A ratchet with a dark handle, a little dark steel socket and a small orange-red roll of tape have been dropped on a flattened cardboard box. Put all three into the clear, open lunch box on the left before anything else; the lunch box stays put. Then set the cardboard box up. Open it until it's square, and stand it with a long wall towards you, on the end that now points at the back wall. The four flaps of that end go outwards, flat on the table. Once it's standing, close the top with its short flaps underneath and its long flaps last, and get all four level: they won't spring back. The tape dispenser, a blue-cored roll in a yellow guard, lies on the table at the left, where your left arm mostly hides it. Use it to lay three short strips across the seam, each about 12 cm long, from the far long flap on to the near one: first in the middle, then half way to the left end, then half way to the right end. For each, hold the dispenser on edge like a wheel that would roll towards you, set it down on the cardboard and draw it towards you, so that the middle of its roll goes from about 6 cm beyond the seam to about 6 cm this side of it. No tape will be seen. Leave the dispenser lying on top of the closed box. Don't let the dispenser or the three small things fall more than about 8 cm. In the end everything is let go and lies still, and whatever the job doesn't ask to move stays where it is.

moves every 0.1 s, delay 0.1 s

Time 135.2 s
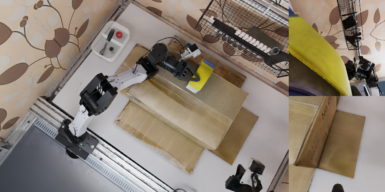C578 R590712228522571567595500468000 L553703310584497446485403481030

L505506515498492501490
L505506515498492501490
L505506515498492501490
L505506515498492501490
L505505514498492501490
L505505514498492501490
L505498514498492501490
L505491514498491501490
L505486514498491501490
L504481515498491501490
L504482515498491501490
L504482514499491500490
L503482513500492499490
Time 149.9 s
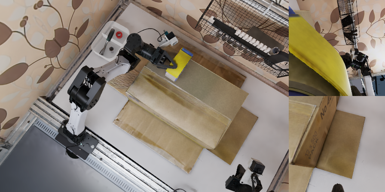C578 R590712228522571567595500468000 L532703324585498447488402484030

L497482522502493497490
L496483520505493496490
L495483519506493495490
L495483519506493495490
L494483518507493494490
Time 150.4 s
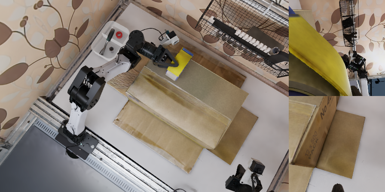C578 R590712228522571567595500468000 L532703325585498447491401488030

L494483518507493494490
L494483518507493494490
L494483518507493494490
L494483518507493494490
L494483518507493494490
L494483518507493494490
L494483518507493494490
L494483518507493494490
L494483518507493494490
L500500500500500500490
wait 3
L499488501
L499477501
L498466505502498498490
L496457509505497496490
L493457513509495493490
L490457517513493490490
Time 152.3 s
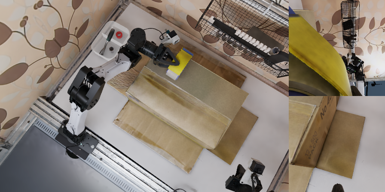C578 R590712228522571567595500468000 L534703326586499448496400494030

L489459516514493488490
L489460515515494488490
L490460515515494488490
L491460510514495489490
L492460507514496489490
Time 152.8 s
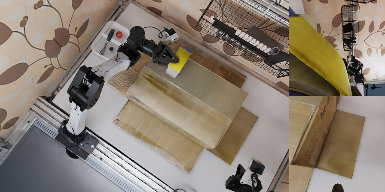C578 R590712228522571567595500468000 L533703328587499451496400494031

L492460507514496489490
L492460507514496489490
L493461504514497489490
L496463496513500490490
L499468490511502492490
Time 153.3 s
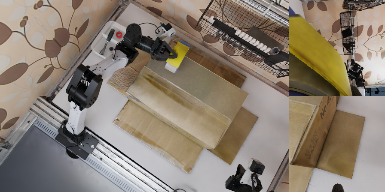C578 R590712228522571567595500468000 L531700333590498456492401488030

L498475489508503495490
L498481491505502497490
L499490493502502499490
L500500495
L502506497
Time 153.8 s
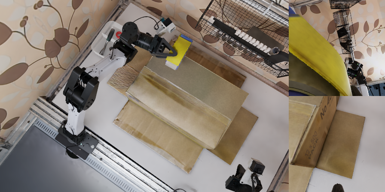C578 R590712228522571567595500468000 L530691332589496455486403479030

L502507498498502502490
L502507499
L501507501
L501506502
L501506503
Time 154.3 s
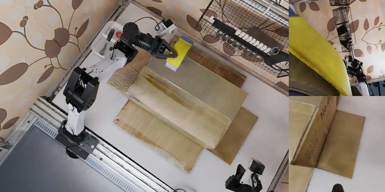C578 R590712228522571567595500468000 L530692330588497453486403480030

L501505503
L501505502
L501505502
L502511503498499501490
L503517503497499501490
L502525503
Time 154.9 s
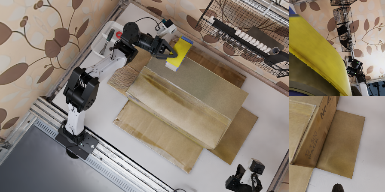C578 R590712228522571567595500468000 L531693331588497453486403481030

L502531502
L501532500
L500531499
L500526499
L500522499
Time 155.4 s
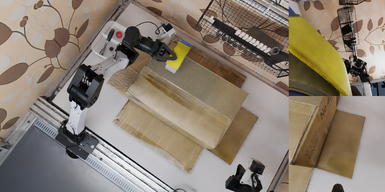C578 R590712228522571567595500468000 L531702331588497453487403482030

L500519499
L500517499
L500516499
L500515499497499502490
L500515500497499502490
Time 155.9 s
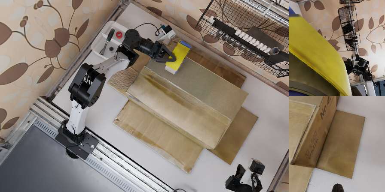C578 R590712228522571567595500468000 L531703331588496453485403479030

L500515500496499503490
L500515500496499503490
L500515500496499503490
L500515500496499503490
L501514500496499503490
L501514501495499503490
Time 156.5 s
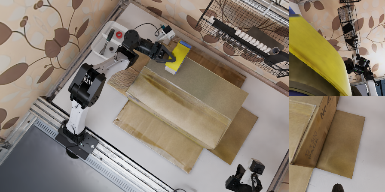C578 R590712228522571567595500468000 L530704330588496453484404477030

L502513501494499504490
L502513502494499504490
L502513502494499504490
L502513502494499504490
L502513502494499504490
L502512502494499504490
L502512502494499504490
L502513502493499504490
L502512502493499504490
L500512498493499505490
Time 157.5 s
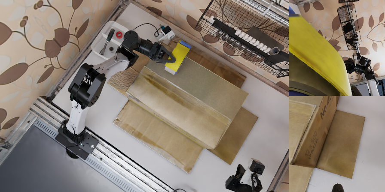C578 R590712228522571567595500468000 L530704330588496454483404476030

L497513494493500505490
L491512486493501505490
L486512479494502505490
L480511469494503505490
L475511464494504506490
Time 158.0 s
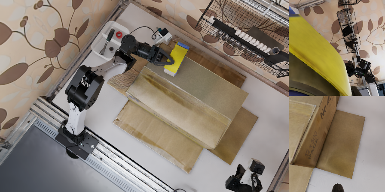C578 R590712228522571567595500468000 L528704326591494458483404476030

L472511461495505505490
L470510460495505505490
L471510462495506505490
L472509465494505506490
L476508472495505506490
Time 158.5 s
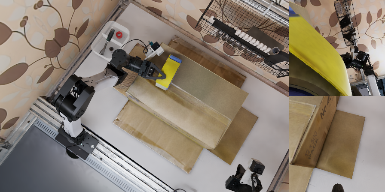C578 R590712228522571567595500468000 L519704311590494457483404476030

L478507477495504506490
L480506482495504505490
L481506484494504505490
L485505490495504505490
L487505494494504506490
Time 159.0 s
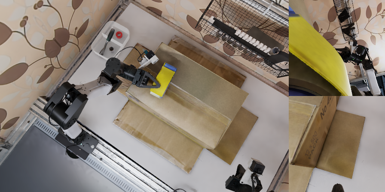C578 R590712228522571567595500468000 L514704303590494457483404476030

L490505497494504506490
L490505498495504505490
L491505498496504505490
L491505498496504505490
L491505498496504504490
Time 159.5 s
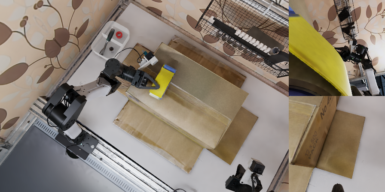C578 R590712228522571567595500468000 L514704303590495457484404477030

L491505499496503504490
L491505499496503504490
L491505499495503504490
L492505499496503504490
L492505499496503504490
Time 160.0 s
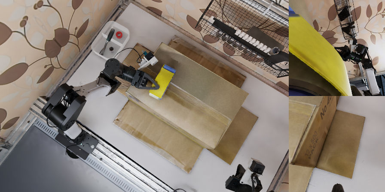C578 R590712228522571567595500468000 L514704303590495457484404477030

L492505499495503504490
L492505499495503504490
L492505499495503504490
L492505500495503504490
L493505500496503504490
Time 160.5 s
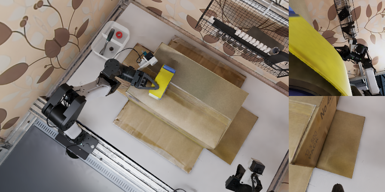C578 R590712228522571567595500468000 L514704303590495456484404477030

L494505499496503504490
L494505499496503504490
L494505500496503504490
L494505499496503504490
L494505499496503504490
L494505499496503504490
L494505499496503504490
L494505500496503504490
L494505500496503504490
L495491501496503504490
L496478503496503504490
L497466503496503504490
L498456503
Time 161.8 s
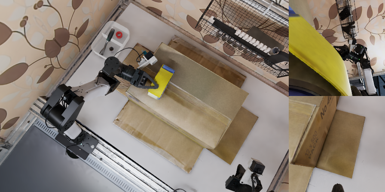C578 R590712228522571567595500468000 L512703304589498455490402485030

L511453500503501497490
L524449498508500493490
L548451495512499491490
L569456492513498490490
L588465493512497490490
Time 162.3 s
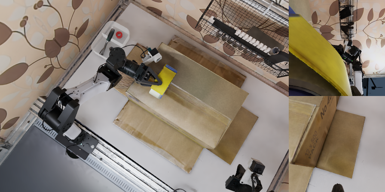C578 R590712228522571567595500468000 L521695303587500450495400492030

L598474498510494491490
L600478501510493491490
L599474501511492489490
L590471499512492487490
L582470497511493487490
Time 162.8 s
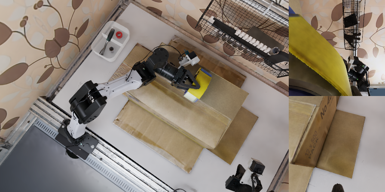C578 R590712228522571567595500468000 L558699301586503449499400492030

L565472497510493487490
L553473497510494486490
L536474497510494486490
L526472497510495485490
L518472493510496486490
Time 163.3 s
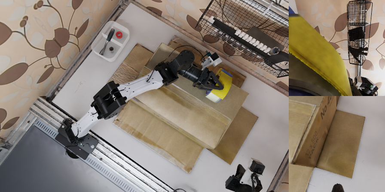C578 R590712228522571567595500468000 L575703302587505451500400491030

L516471492510496486490
L514471492510496486490
L514471492510496486490
L514471491510497486490
L514471492510497486490
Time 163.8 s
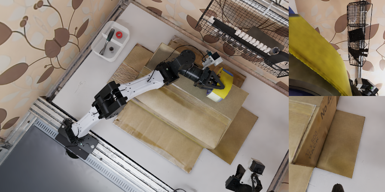C578 R590712228522571567595500468000 L576703302588504452499401490030

L511472492509497487490
L505473495507498488490
L500475501506499490490
L497477505504499491490
L497481504503499493490
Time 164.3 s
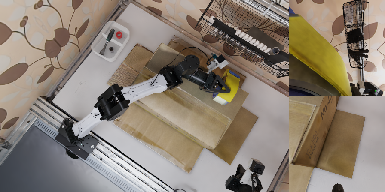C578 R590712228522571567595500468000 L580699298588501453492402484030

L497488503502500496490
L497493503
L497495503
L497497502
L498497500
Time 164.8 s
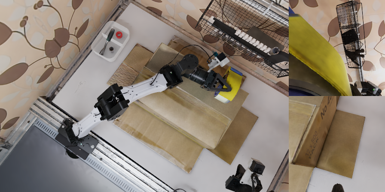C578 R590712228522571567595500468000 L580697300589498454489402482030

L498497499
L499497498
L499498498
L499498498
L499498498
L499498498
L499498498
L499498498
L499498499
L499503498
L499509498
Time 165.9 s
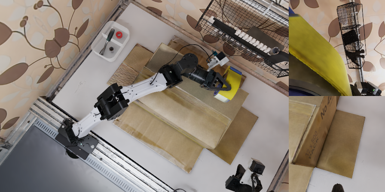C578 R590712228522571567595500468000 L580697300589499454489402482030

L499517498
L499524498
L499526499
L500525499
L501523499
L501525499
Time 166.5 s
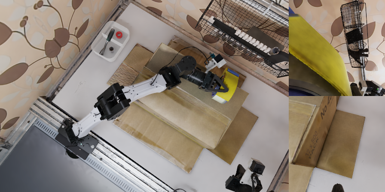C578 R590712228522571567595500468000 L579702299589498454489402482030

L502523499
L502523500
L502522500
L502523500
L503523500
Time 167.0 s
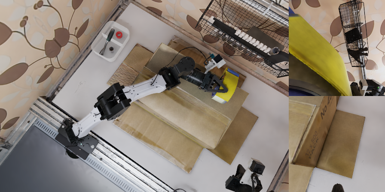C578 R590712228522571567595500468000 L579702299589497454487403481030

L503523500
L503522500
L503521500498500502490
L502518500498500503490
L502516501498499503490
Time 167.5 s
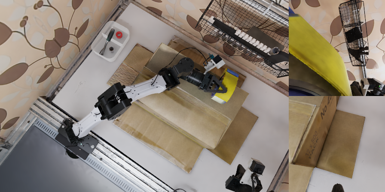C578 R590712228522571567595500468000 L578704299588495454485403480030

L502515502498499504490
L502515502498499504490
L502515502497499505490
L502514502498499505490
L502514502498499504490
L502514502498499504490
L502514502498499504490
L502513502498499504490
L502513501498499504490
L502513502498499504490
L502512501498500504490
L502512502498499504490
L502512502498499504490
L502511501498500504490
L502512501498500504490
L502511502498499503490
L502511501498499504490
L502511501498499504490
L502511501498500504490
L502511501498500504490
L499512498498499504490
L497512494498499503490
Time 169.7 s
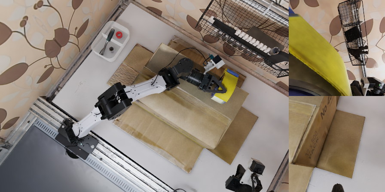C578 R590712228522571567595500468000 L578704299588495453484403480030

L492512487498499504490
L487512480497500505490
L481511470496501507490
L475512462495504508490
L473511460495504508490
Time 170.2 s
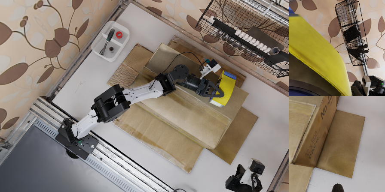C578 R590712228522571567595500468000 L574704292590492458481405476030

L471511460495504508490
L473510464495504508490
L474510467495504508490
L478508475495503508490
L480508478495502508490
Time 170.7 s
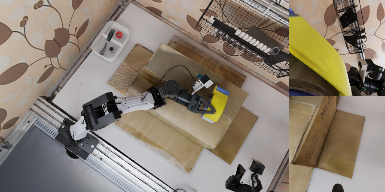C578 R590712228522571567595500468000 L565704277589492455480405477030

L482507483495502508490
L483506484495502508490
L487506491496502508490
L490506496496502508490
L492506500496502508490
